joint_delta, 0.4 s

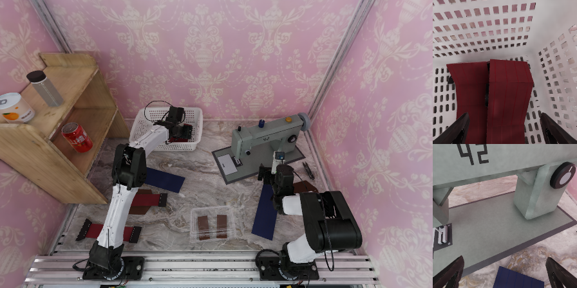R joints 3 87 20 42 5 3, 376 -301 93, 91 -4 -42, -5 -100 0, 95. L joints -18 148 127 -30 -6 -7, 618 128 60, 63 -9 -77, -15 -99 0, 81. Camera -128 -55 867, 63 0 -77, 0 -100 0

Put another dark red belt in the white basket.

L518349418397576597501
